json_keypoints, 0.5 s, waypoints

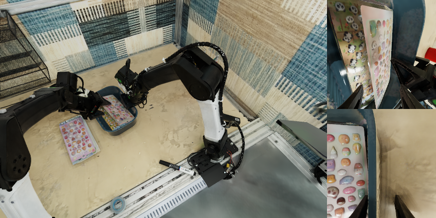R 392 -98 27, 39 21 -90, 14 -97 -17, 41. L 382 12 80, 9 -63 -77, 13 -76 64, 53. Camera -136 7 701, 51 -28 -81, -49 -87 0
{"right": {"points": [345.0, -123.9, 134.0, 387.6, -68.5, 31.9, 396.2, -127.8, 21.4]}, "left": {"points": [372.1, 87.6, 172.7, 387.2, -16.2, 103.8, 377.7, 39.5, 56.9]}}

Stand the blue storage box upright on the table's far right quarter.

{"right": {"points": [344.2, -123.9, 131.3, 385.4, -69.1, 28.2, 394.0, -128.5, 18.1]}, "left": {"points": [372.5, 87.6, 172.9, 387.3, -16.4, 104.2, 377.9, 39.5, 57.1]}}
